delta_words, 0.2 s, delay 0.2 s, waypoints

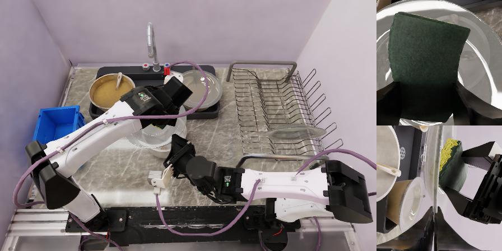R -33 621 322, -69 21 69, -16 -98 14, 4. L -80 614 417, -9 70 71, 96 25 -13, 53. Camera 860, 2 86 52, 100 -2 0

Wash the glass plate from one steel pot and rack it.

R left 4 up 3 near 2 ccw 1 tipleft 1 close 4 L right 6 up 36 near 4 tipnear 1 tipright 1 close 23
